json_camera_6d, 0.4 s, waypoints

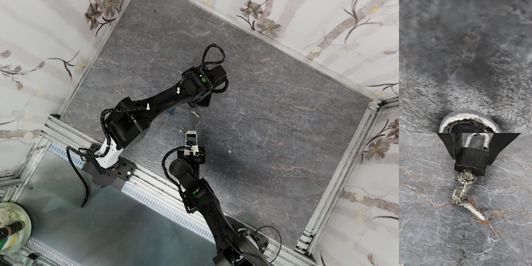R -26 17 848, 3 -82 57, 100 3 0, 0. L -11 -134 903, -4 7 100, 97 25 2, 31. Camera 920, 1 -5 -100
{"right": {"position": [-0.026, 0.017, 0.848], "rotation": [0.015, -0.569, -0.822, 1.000, 0.029, -0.002], "gripper": 0.000}, "left": {"position": [-0.011, -0.134, 0.903], "rotation": [0.248, -0.965, 0.081, 0.968, 0.250, 0.019], "gripper": 0.031}}

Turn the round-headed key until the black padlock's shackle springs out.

{"right": {"position": [-0.026, 0.017, 0.848], "rotation": [0.013, -0.568, -0.823, 1.000, 0.030, -0.005], "gripper": 0.000}, "left": {"position": [-0.021, -0.159, 0.900], "rotation": [0.245, -0.968, 0.061, 0.969, 0.245, 0.005], "gripper": 0.019}}
